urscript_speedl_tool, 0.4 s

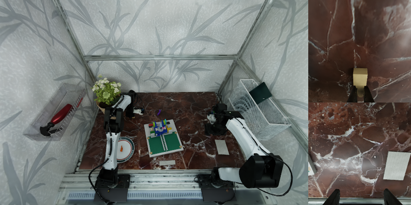R 357 748 370, 0 99 14, 100 0 0, 60. L -203 884 589, -11 99 -1, 14 1 -99, 9. Camera 902, 0 77 64, 100 1 0

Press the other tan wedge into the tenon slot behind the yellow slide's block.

speedl(in_tool([0.054, -0.125, -0.034, 0.32, 0.15, -0.57]), a=5) # right
rq_move(91) # right
speedl(in_tool([0.054, 0.036, -0.087, -0.09, 0.40, 0.04]), a=5) # left
rq_move(255) # left
